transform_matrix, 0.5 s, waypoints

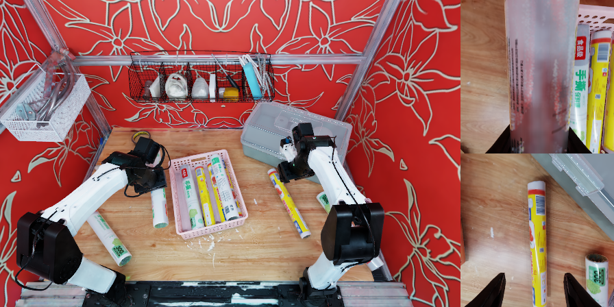R 352 -270 162, 26 7 -96, 28 -96 0, 58. L 325 209 147, 34 -3 -94, 25 -96 12, 47. Camera -138 -59 874, 64 1 -77, 0 -100 -1
right matrix: 0.924 0.282 0.257 0.352 0.273 -0.959 0.073 -0.270 0.267 0.003 -0.964 0.162; gripper: 0.058
left matrix: 0.907 0.254 0.337 0.325 0.281 -0.959 -0.033 0.209 0.315 0.124 -0.941 0.147; gripper: 0.047

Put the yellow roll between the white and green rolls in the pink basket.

right matrix: 0.929 0.303 0.211 0.336 0.295 -0.953 0.071 -0.283 0.223 -0.004 -0.975 0.160; gripper: 0.059
left matrix: 0.885 0.230 0.405 0.343 0.278 -0.958 -0.064 0.198 0.373 0.169 -0.912 0.161; gripper: 0.033
